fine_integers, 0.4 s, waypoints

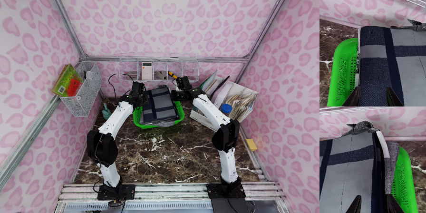R 515 -38 238, 64 30 -71, 16 -95 -26, 35. L 484 166 238, 70 -11 -71, 11 -96 26, 36. Camera -122 60 882, 65 0 -76, -1 -100 -1
51549,-3826,23775,-26469,-848,-10073,3492,48421,16637,23829,27083,3049,10919,3583

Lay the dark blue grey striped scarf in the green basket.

44778,-6816,31830,-26606,-1015,-10026,3558,41210,16284,31346,27332,3124,10705,3590
